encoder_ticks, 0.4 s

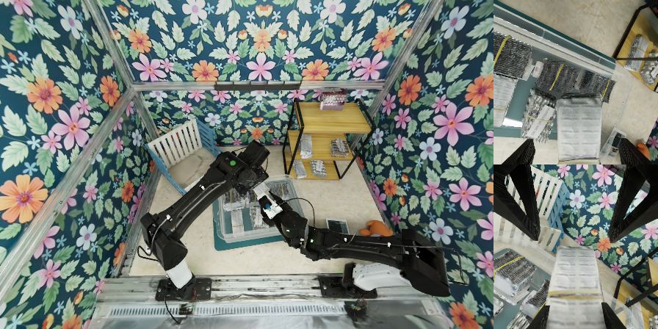R joints 65 75 37 27 40 -19, 261 -5 223, 90 40 -16, 43 -78 45, 41. L joints -45 97 106 -71 -8 -74, 304 44 265, 43 -23 -88, 43 -80 42, 73. Camera -120 73 885, 63 -1 -77, -1 -100 0
2789,2906,2467,2355,2506,1827,41,1539,3148,3257,1241,1959,1205,73

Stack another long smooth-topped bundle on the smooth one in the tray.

2791,2906,2469,2367,2509,1830,28,1539,3145,3261,1247,1959,1205,72
